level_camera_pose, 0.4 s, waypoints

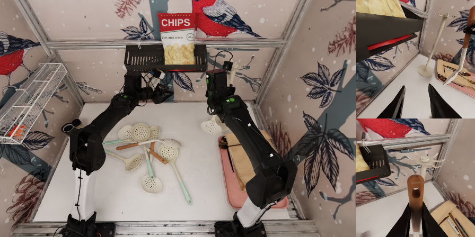R 185 507 593, 33 38 87, 93 2 -36, 19. L -48 594 660, 86 26 44, 49 -12 -87, 41. Camera 874, 0 77 64, 100 0 0
R546627398533538587593502464019 L488649415586526544549488413041

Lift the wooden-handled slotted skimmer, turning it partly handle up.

R550628402544540581588499453000 L473659416573545551556504417041
